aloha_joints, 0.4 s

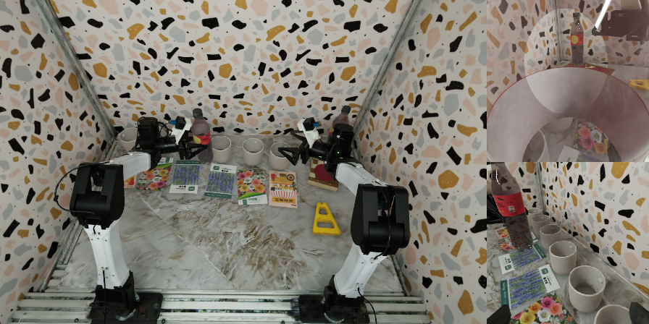R joints -3 104 70 14 -60 -17, 477 -184 246, 51 84 -17, 85 -52 -1, 95. L joints -4 118 80 21 67 17, 496 120 219, 31 -95 -11, -95 -31 -1, 60. Camera -138 -24 875, 63 -1 -77, 1 -100 2
[-0.065, 2.064, 1.391, 0.365, 1.175, 0.303, 0.63, -0.050, 1.819, 1.225, 0.242, -1.046, -0.297, 0.99]

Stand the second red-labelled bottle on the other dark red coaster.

[-0.188, 2.128, 1.457, 0.307, 1.205, 0.324, 0.40, 0.054, 1.870, 1.337, 0.119, -1.154, -0.363, 1.00]
